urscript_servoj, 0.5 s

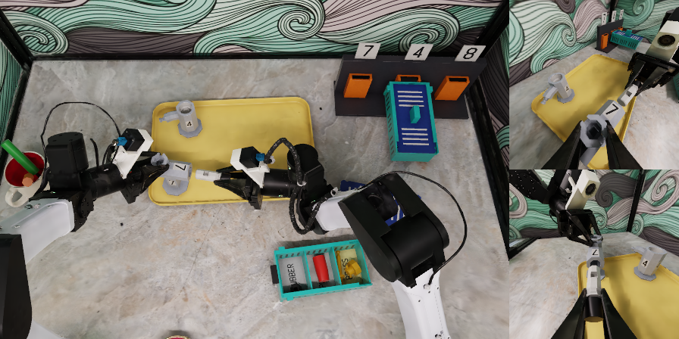R joints 31 131 60 59 -50 -7, 372 67 83, 16 98 -13, 99 -16 -2, 19. L joints 3 98 45 13 50 32, 395 191 110, 52 -75 -41, -82 -57 2, 32. Camera 3 2 901, 43 -1 -90, 0 -100 0
servoj([0.5365, 2.2888, 1.0505, 1.0366, -0.8699, -0.1213]) # right
rq_move(202) # right
servoj([0.0537, 1.7183, 0.7805, 0.2287, 0.8780, 0.5633]) # left
rq_move(168) # left

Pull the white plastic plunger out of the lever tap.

servoj([0.5372, 2.2911, 1.0487, 1.0427, -0.8665, -0.1132]) # right
rq_move(255) # right
rq_move(255) # left
